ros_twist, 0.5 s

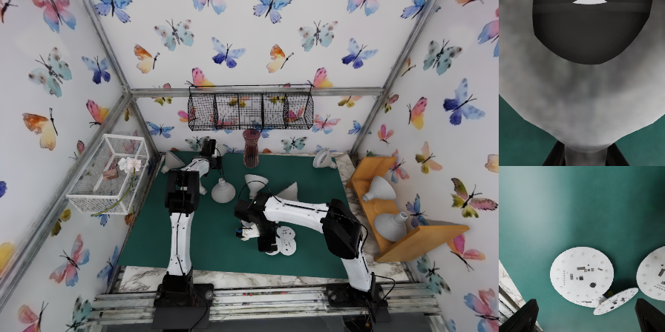R 186 -4 70, -1 -22 -98, 100 -1 -1, 91. L 616 260 54, 69 -6 -72, -7 -100 1, 33. Camera -149 81 885, 66 0 -75, 0 -100 1

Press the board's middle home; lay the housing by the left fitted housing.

right_twist: {linear: {x: 0.000, y: 0.000, z: 0.000}, angular: {x: 0.00, y: 0.00, z: 0.00}}
right_gripper: {position: 0.092}
left_twist: {linear: {x: -0.002, y: 0.002, z: -0.001}, angular: {x: 0.01, y: 0.01, z: 0.01}}
left_gripper: {position: 0.000}
